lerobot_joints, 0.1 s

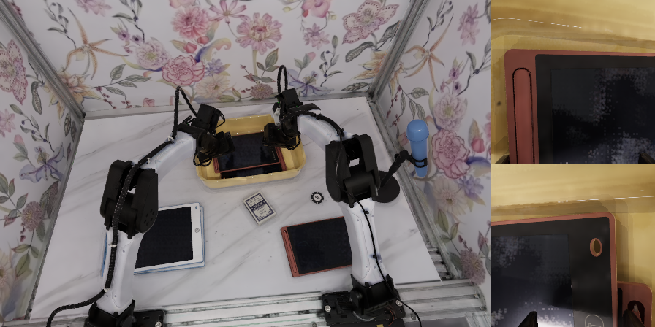R joints 14 138 113 -42 -17 17, 527 -133 33, 30 36 -88, 3 -93 -37, 50. L joints -27 136 109 -35 4 -38, 503 38 43, 41 -28 -87, 10 -93 34, 77. Camera -84 -14 847, 55 -3 -84, -8 -100 -2
{"right_j1.pos": 13.7, "right_j2.pos": 137.8, "right_j3.pos": 112.6, "right_j4.pos": -41.9, "right_j5.pos": -17.4, "right_j6.pos": 17.4, "right_grip.pos": 53, "left_j1.pos": -26.7, "left_j2.pos": 135.6, "left_j3.pos": 109.3, "left_j4.pos": -34.9, "left_j5.pos": 4.0, "left_j6.pos": -38.2, "left_grip.pos": 82}

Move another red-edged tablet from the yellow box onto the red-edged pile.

{"right_j1.pos": 14.6, "right_j2.pos": 137.8, "right_j3.pos": 112.5, "right_j4.pos": -41.0, "right_j5.pos": -21.6, "right_j6.pos": 18.2, "right_grip.pos": 53, "left_j1.pos": -26.7, "left_j2.pos": 132.8, "left_j3.pos": 109.1, "left_j4.pos": -32.4, "left_j5.pos": 8.2, "left_j6.pos": -38.9, "left_grip.pos": 82}
